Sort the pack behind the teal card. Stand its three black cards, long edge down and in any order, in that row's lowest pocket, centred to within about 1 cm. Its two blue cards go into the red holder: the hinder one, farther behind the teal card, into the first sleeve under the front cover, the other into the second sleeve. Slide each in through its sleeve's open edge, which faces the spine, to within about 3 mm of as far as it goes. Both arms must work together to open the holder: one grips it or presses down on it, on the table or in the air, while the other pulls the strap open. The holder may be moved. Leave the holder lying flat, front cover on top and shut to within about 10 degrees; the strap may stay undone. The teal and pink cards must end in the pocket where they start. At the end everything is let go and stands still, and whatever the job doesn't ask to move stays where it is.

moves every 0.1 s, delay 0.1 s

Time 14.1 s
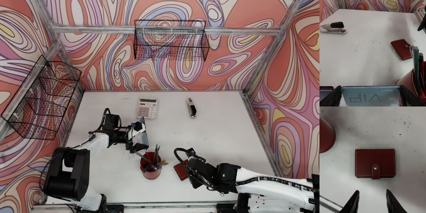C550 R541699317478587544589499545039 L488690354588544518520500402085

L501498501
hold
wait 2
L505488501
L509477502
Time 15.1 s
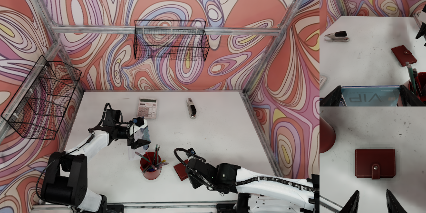C550 R541699317478587544589499545039 L490681355588543518519504402085

L486509496497501494500
L487514494497502494500
R498512509503499501500 L490522492497503495500
R496521516505499502500 L492527491496503496500
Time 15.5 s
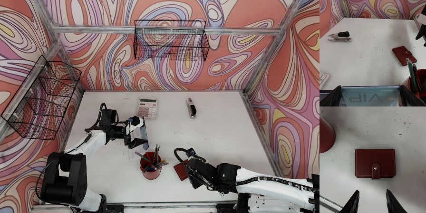C550 R540699317478587544589500545039 L487681356590540520520503402085

R496524516505499502500 L494525491497502497500
R497524517505499502500 L494523493498502497500
R493518517505498504500 L494521495499502497500
R493516516505498504500 L494522496499501497500
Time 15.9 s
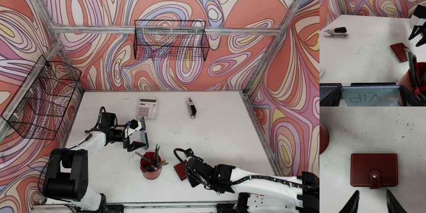C550 R540706321477585547589499546039 L485686355590540518519500402085

R494515513504498503500 L495521495
R494512509503498502500 L495520494
R495510507 L495518495500502498500
R497509506 L495518495499502498500
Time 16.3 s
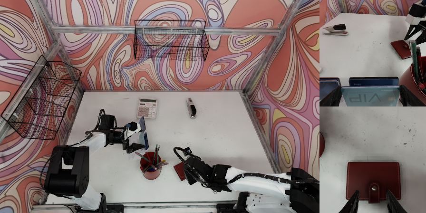C550 R538709325475583550589499546039 L484690354590540518519500402085

R499509505 L495518495499502497500
R501510505 L495518494498501497500
R500511503 L495517494498501497500
R501510501 L497514493498501497500
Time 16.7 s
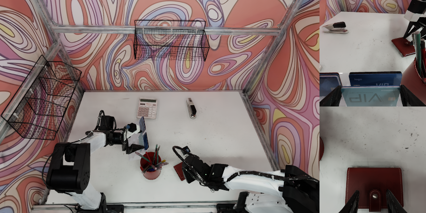C550 R536711327475582551589499546039 L483693355590540518519501402085

R502508499 L498511494499501497500
R503507498 L498510493498501497500
R504507497 L498509494498501497500
R504507497 L498509494498501497500
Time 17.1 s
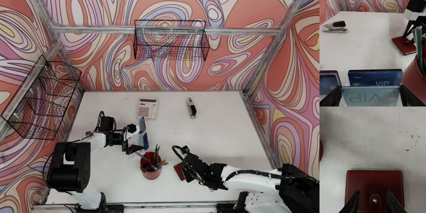C550 R536711328474582552589499546039 L482694355590540518519501402085

R504508496 L498509494498501497500
R503506497 L498508494498501498500
R501503498 L500504496
hold
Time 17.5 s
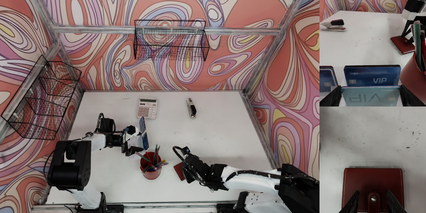C550 R537713327475583550588499547039 L482696353591538517518499402085

hold
hold
hold
hold
